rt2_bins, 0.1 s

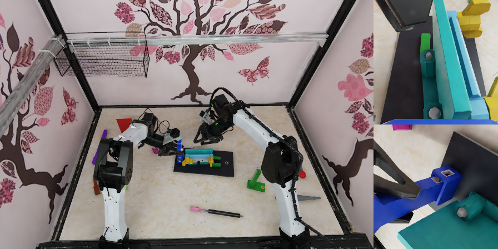R 399 -4 142, -10 66 -74, 23 -71 -66, 41. L 388 84 99, -10 -87 -48, -99 12 -1, 30. Camera -126 64 894, 64 -1 -77, -3 -100 0

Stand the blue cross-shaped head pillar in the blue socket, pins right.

0 128 128 128 128 128 128 140 128 128 126 128 128 128 255
